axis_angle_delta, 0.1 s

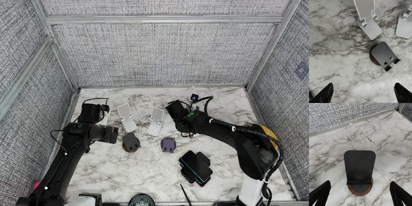R 413 -123 152, 73 -34 -59, -43 -90 -2, 92. L 286 273 185, 50 -10 -86, -20 -98 -1, 91. Camera -140 57 896, 64 0 -77, -1 -100 -1

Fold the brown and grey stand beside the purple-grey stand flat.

right position: 0.0 0.0 0.0; gripper: 9.2
left position: 0.5 0.2 1.3; rotation: -0.26 -0.89 0.37 3.8; gripper: 9.2
